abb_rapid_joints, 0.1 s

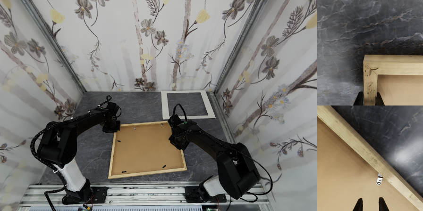R joints 27 88 55 -52 0 66, 240 -177 58, 8 4 -100, -62 -78 -8, 16. L joints -14 108 71 -47 -2 -20, 355 226 28, 13 2 -99, 9 -100 -1, 13. Camera -60 -60 803, 64 -1 -77, -1 -100 1
T_ROB_R: MoveAbsJ [27.4,87.6,55.4,-52.4,0.0,66.1], vmax, fine, tool0;
T_ROB_R: g_MoveTo 16.3;
T_ROB_L: MoveAbsJ [-13.8,107.5,70.7,-46.6,-1.8,-20.3], vmax, fine, tool0;
T_ROB_L: g_MoveTo 13.1;

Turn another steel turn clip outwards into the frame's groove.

T_ROB_R: MoveAbsJ [27.3,89.2,54.4,-51.3,-0.1,66.4], vmax, fine, tool0;
T_ROB_R: g_MoveTo 16.7;
T_ROB_L: g_MoveTo 0.0;
